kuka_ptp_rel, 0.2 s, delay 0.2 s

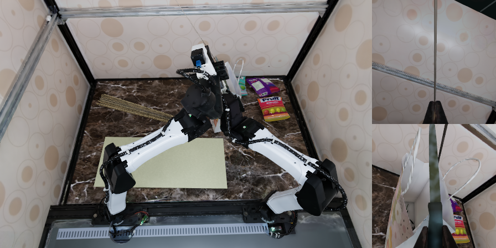R joints 39 80 67 -12 46 -12, 385 -145 303, 94 -15 -31, 2 -88 48, 17. L joints -61 109 112 32 -58 9, 355 -40 547, 95 5 31, -7 -93 36, 0. Camera -172 27 985, 53 -1 -85, -1 -100 0

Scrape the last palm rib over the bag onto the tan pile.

R: PTP_REL {A1 -1.47, A2 0.28, A3 -2.06, A4 2.73, A5 -1.33, A6 -0.67}
R: GRIP(0.0)
L: PTP_REL {A1 -0.14, A2 -0.30, A3 0.52, A4 -0.53, A5 -0.10, A6 0.20}
L: GRIP(0.0)
